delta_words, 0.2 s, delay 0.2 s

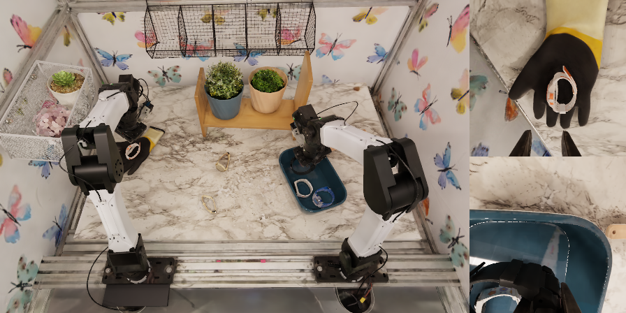R 238 805 518, 15 96 25, 90 -24 37, 20. L -380 760 587, -34 93 12, 82 35 -45, 25. Camera 883, -2 83 55, 100 2 0

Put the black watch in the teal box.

R right 1 down 25 away 9 tipaway 2 close 4 L right 0 tipaway 0 open 1
